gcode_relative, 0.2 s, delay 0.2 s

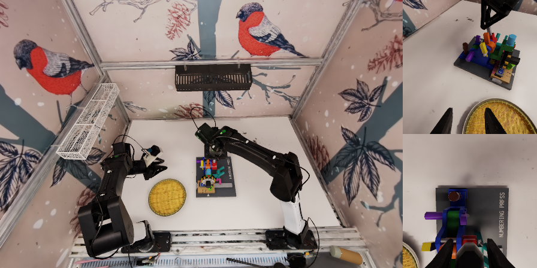R 344 1 159, 35 0 -94, -1 -100 -1, 36. L 282 241 183, 37 -76 -53, -90 -45 1, 36. Camera -119 63 883, 64 0 -77, -2 -100 -1

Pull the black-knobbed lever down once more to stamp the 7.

T1 G91 G1 X-1.8 Y0.5 Z8.6 A0.0 B0.0 C0.0 S36.4
T2 G91 G1 X0.0 Y0.0 Z0.0 A0.0 B0.0 C0.0 S35.9
